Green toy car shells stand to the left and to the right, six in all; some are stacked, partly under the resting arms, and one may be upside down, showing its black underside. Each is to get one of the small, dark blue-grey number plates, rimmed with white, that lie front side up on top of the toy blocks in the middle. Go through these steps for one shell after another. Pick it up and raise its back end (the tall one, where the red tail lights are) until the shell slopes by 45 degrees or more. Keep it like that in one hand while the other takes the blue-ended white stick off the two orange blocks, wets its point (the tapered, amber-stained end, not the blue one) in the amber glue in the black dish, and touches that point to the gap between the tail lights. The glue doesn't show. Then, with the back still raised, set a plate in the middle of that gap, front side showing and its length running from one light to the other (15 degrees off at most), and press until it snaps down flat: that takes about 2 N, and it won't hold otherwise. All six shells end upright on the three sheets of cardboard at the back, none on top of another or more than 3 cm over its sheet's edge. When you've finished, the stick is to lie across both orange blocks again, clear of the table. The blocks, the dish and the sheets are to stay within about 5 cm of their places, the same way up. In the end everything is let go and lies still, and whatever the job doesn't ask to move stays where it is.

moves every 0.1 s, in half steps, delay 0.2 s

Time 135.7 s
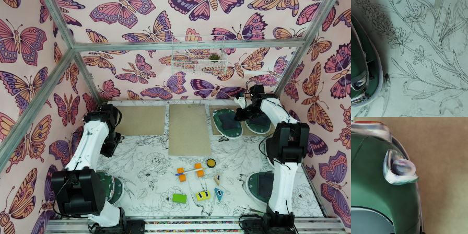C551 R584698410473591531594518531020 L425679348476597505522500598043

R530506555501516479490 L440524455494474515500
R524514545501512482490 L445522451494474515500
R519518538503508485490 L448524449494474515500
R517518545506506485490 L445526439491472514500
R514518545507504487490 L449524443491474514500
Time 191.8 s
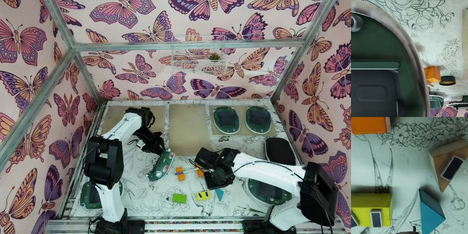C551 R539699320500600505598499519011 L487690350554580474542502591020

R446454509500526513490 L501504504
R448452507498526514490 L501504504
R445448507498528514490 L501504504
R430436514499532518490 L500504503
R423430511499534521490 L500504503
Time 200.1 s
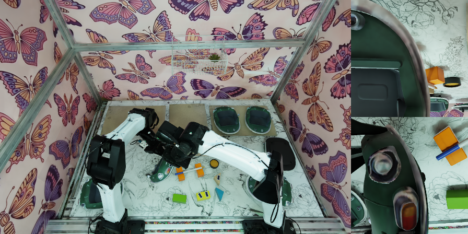C551 R495672332473596510589529464011 L488691350553581473543502590020

R512500496500500493500
R510502497500500493500 L496502501
R509502498500500493500 L496504501
R513494497 L494506502
R516484495 L494508502
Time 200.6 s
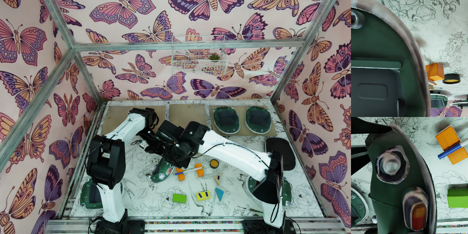C551 R494671332472595510589530465024 L489690350555579472542502591020

R527458492503500500500 L494508502
R534434489504500505500 L492510503504504505490
R531440491505500506500 L491514504504504505490
R530444492505502506500 L489516506505504506490
R526450495505502506500 L487518510506504508490
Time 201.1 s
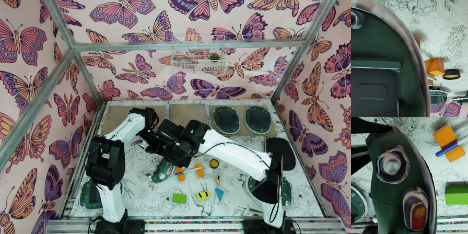C551 R495669331473596509589529465024 L491689349557577471542503591020

R523452497506502505500 L486520511507504510490
R523454497506502505500 L486520511507504510490
R523454500506502505500 L489518509506504508490
R514454505509502508500 L494512505
R503466508509502508500 L496510501
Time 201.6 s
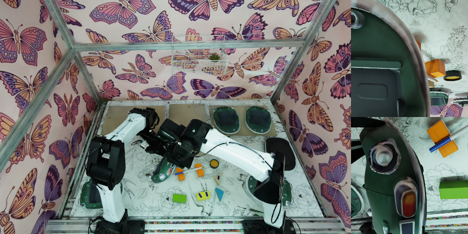C551 R499667329474596507590526465024 L490690349554580473543501590020

R496486511506502505500 L499506498
R493502510 L499506498
R493506510 L500504497
R493506508 L500504497
R492506506 L500504497
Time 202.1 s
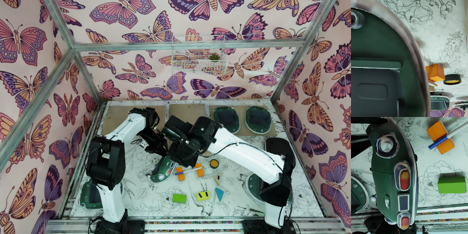C551 R500662329471595510589531466024 L489690350553581474544500590020

R494508505 L500504497
R494508502 L500504497
R496508501 L500504497
R498508501 L500504497
R500506500
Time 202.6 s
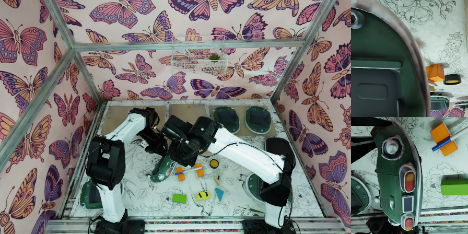C551 R499662330470595511588532466024 L489690350553581473544501590020

hold
hold
hold
R526508501503490500520 L479498516508510504490
R554516501507480500520 L460494533514520509490
R580520502512470499511 L444490548522528516490
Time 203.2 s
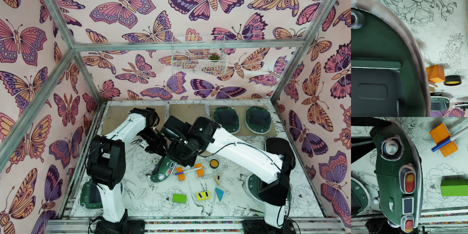C551 R499663330471595511589531466028 L489691350553581473544501590020

R587504501516464505500 L437488553527532519490
R566490500516464511500 L444490535523530517490
R563496500516462511500 L445492530520532520490
R563506500516458508500 L442494532520532520490
R567516499514458505500 L442492537521532521490
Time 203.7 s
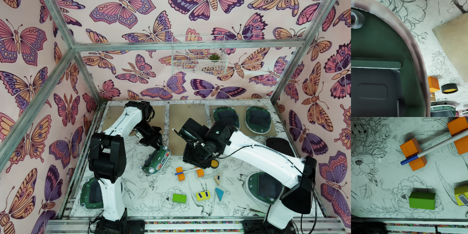C551 R514668331473595512593529479043 L481690359545586477555493583020

R572512498516456505500 L439492539523532523490
R572510498518454507500 L439490539523532523490
R569512495518456507500 L441490538521532521490
R569512495516454505500 L438492540523532523490
R569514495516452505500 L437492543524532522490
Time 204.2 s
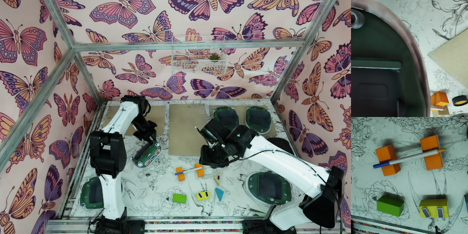C551 R530673332470595514595530500043 L472689367534592482569489572020

R566516494515454506500 L439492542524532522490
R570518492515454506500 L438494550525532523490
R568518490516450505500 L437496559527532525490
R563516490516452505500 L441500561525532523490
R564518489516450505500 L437506569527532525490
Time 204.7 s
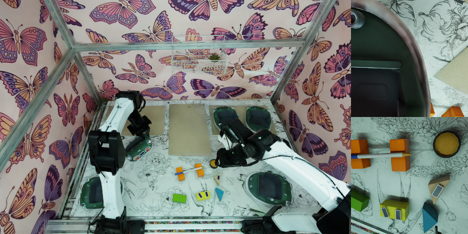C551 R549677334468593515593529523043 L461688375524597490581486556020

R566518487515448506500 L434508576529532525490
R563520487515450506500 L436508581531532524490
R562520483514448505500 L437508589532532526490
R563522480514446505500 L436508594534534524490
R560520479513448507500 L438508593534532524490
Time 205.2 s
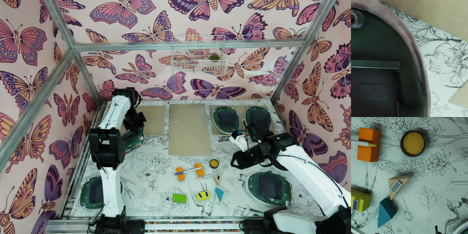C551 R564681336466592516587525542043 L453691384516599496590488543020

R559522478513446507500 L436506594535532526490
R559524478513444507500 L433504597536532528490
R554526479510446507500 L436500597536532528490
R554526479512446509500 L434500601538532526490
R553526477512446509500 L434498604538532526490
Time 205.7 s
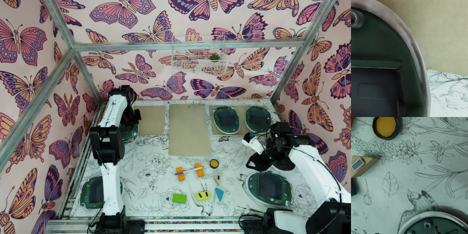C551 R581685337464592517576519562043 L444696396509599506596490525020

R550522479513448510500 L435496603538530526490
R551520481513448510500 L438496603536528528490
R552516485516448511500 L441496601536528528490
R551510491517452509500 L446494597535524526490
R552510493519452511500 L454498588530518522490
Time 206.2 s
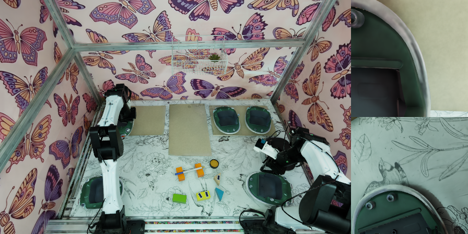C551 R597692336461591512560515579043 L434701408504598517600495508020

R547508492517454509500 L462498579527512519490
R541508491514458509500 L471498570523508517490
R526504488512464509500 L477494558521506517490
R506498485507474510500 L477496553519504515490
R491492484503482510500 L478498544518502514490
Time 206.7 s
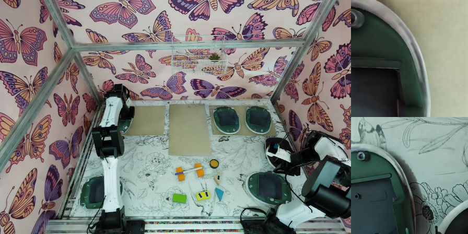C551 R613697337458590512539506592043 L430707418502597524600499498020

R481490485499490511500 L480500543518502514490
R479488486497494510500 L480502540518500514490
R479490486496496511500 L481508537515500513490
R479490486496498511500 L483510531514500512490
R482492486496498511500 L485512527513500510490
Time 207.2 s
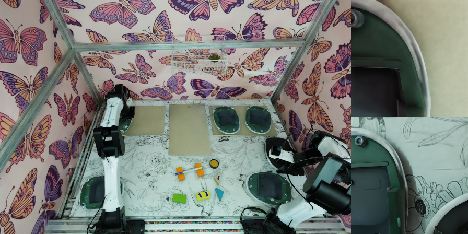C551 R614697337458590512533503594043 L429708420500596527600501497020

R486492491497500510500 L487516525512500509490
R489494496499500506500 L487520525510500507490
R493496500 L488516524510500507490
R498498504 L487514523509500508490
L489512521509500508490
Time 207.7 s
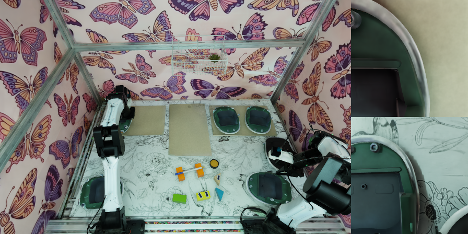C551 R612696335454589508531507595043 L429710421498596529600502497020

L489510521508500507490
L489510521508500507490
L489510521508500507490
L489510521508500507490
L490510520508500507490
L492510519506500505490
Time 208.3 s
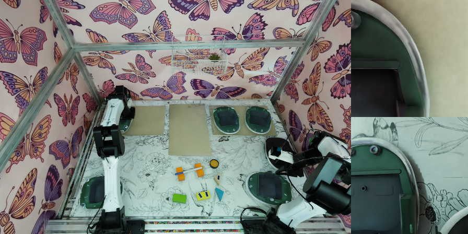C551 R612696335454588509531507595043 L428710422498596529600503497020

L494510515505500504490
L496508511
L498508507
L500508503
L500508500
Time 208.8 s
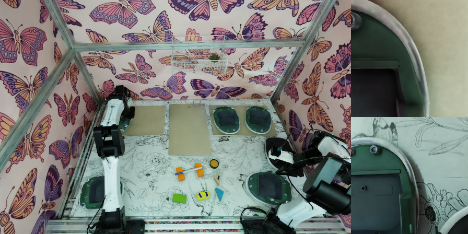C551 R612696335454588509531507595043 L428710424496595532600505497020

L500508497
L500508497
L500508497
L500508497
L500508497
L500508497
L500508497
L502508496
L502504496
L502500496
L501500494497500500516
L501500494497500500516
L501500494497500500514
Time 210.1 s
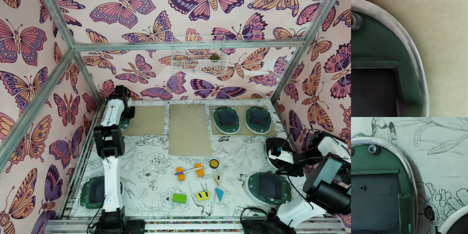C551 R612696335454588509531506595043 L427711425496594533600506497020

L503490488
L502490483493498498500
L504490482493498498500
R496520495 L503470480493498498500
R493540490 L503452480495498496500
R487556490 L503438480
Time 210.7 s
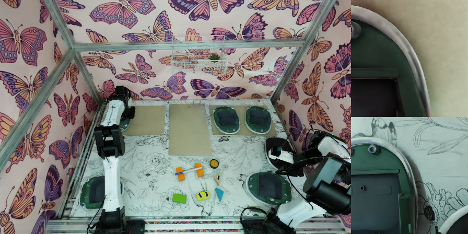C551 R612696335454588510531506595043 L427712425495594534600506497035

R484558489 L502430483
R489548496 L502430483
R490542500 L503424488507500500500
R488536501 L503416490510500500500
R487532500 L502410493513500500500
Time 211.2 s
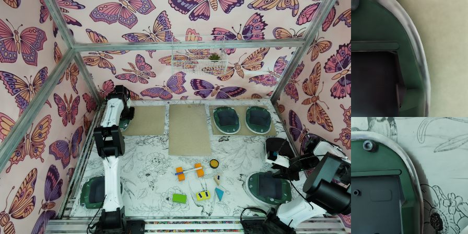C551 R611704334455589510532505595043 L427710421496596527600505497035

R488530497 L501406494514500499500
R486528495 L502406496514500499500
R485528494 L502410496514500499500
R485528494 L501414494514500499500
R487522493 L503418498514500499500
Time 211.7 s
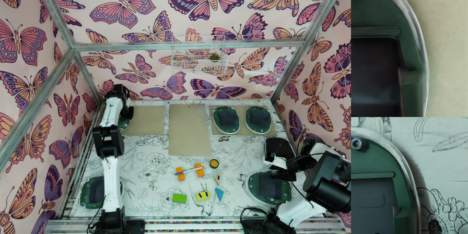C551 R610708335456589511532504595043 L427707419496596526600505497035

R487518493 L503422500516500501500
R488514491 L502426506517500499500
R488512491496500505500 L502428506516500501500
R487512490496500505500 L501428512517500499500
R487510490496500505500 L503426513517500499500
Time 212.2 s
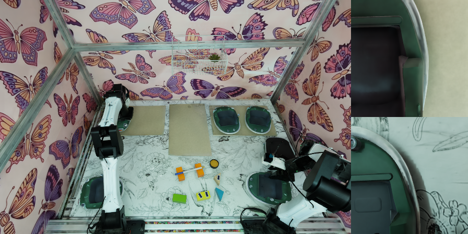C551 R610709335456589511532504595043 L427706417496597525600505497035

R488508491496500505500 L501430512517500499500
R493504498 L501440512514500499500
R496502501 L502460509510500500500
L501488504
L502510499
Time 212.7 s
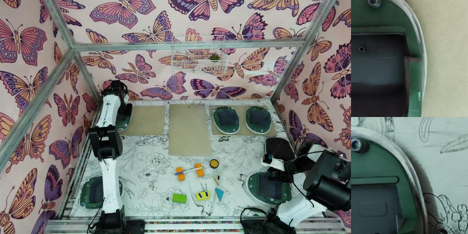C551 R608711334455589510532506595043 L427697418495595531600506497035

L502514499
L502514499
L502514499
L502514499
L502512499
L502512499
L500512500
L500512500
L500510500
R500500500500500500460 L500510500
R499500498500500500460 L500510500
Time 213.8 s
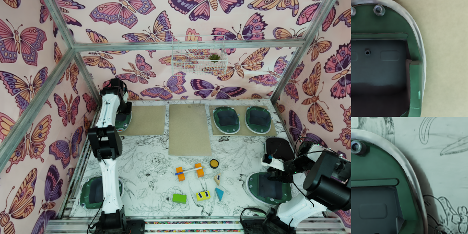C551 R608711334454588510532506595043 L427695419495594533600506497035

R499500498500500500477 L500510500
R500500497500500500481 L500510500
R500500497500500500481 L500506500
R499500498500500500481
R499472498 L530494497503508498490
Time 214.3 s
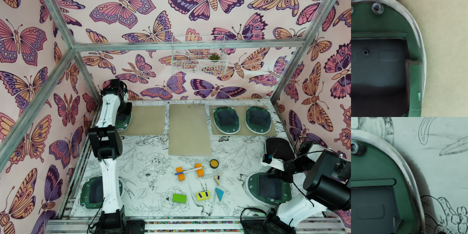C551 R608711334454588510532506595020 L427696418495595532600506497035

R499446498 L561490494505518496490
R499444498 L560486492505518496494
R498440501497506500490 L576456494512524496500
R493446498493512500490 L588430500522528496500
R489448496488516501490 L595424495524530495500
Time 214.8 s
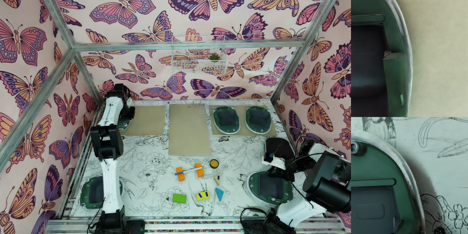C551 R608707334454588510532506595020 L432704416499596526600503493025

R488454497486522501490 L601428491522532493500
R487460500486528501490 L600436489522532493500
R487468500483532501490 L598446480520534493500
R490472500486528501490 L573450487518526494500
R490474500486528501490 L572448485520526493500
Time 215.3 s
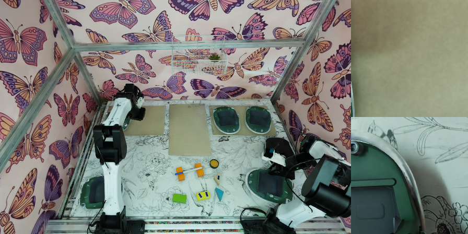C551 R606702334454588509541512590020 L449700412508595531597500476025

R490472500486530501490 L574448478520526493500
R488472501484534499490 L586448467520530493500
R491474502487528500490 L573446477520526493500
R490474500487528500490 L576446474521528491500
R490476497486530501490 L574450468521528491500
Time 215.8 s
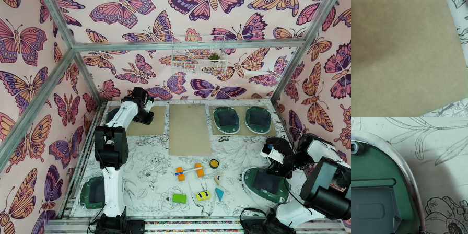C551 R604700334455589509555520581020 L462699406516594531592497462025

R489474499486532501490 L582456455518532491500
R492476499488526501490 L566454467518526491500
R489476499487528500490 L569452465520528490500
R488476497486530501490 L567456459520528490500
R486474498486534501490 L574460446517532489500
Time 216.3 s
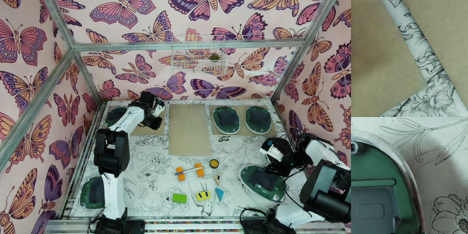C551 R602699334455589508567527569020 L474698398524592532585495448025

R490478497488528501490 L562458460518526491500
R488480497488528501490 L564458456519528488500
R486480495486530501490 L561462448519528488500
R484478495486532501490 L564466436519532488500
R488480494488528501490 L556462452517526489500
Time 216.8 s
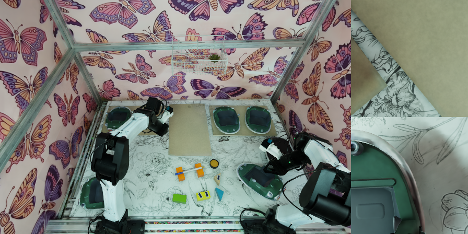C551 R599697335456590508577533555020 L484698389533590530576494436025

R488482494487528503490 L556462452519528488500
R486482495486530501490 L554466446519528485500
R484482495484532502490 L555474427517532487500
R486482495488526501490 L550470444516526488500
R490482493488528501490 L549468445517528487500
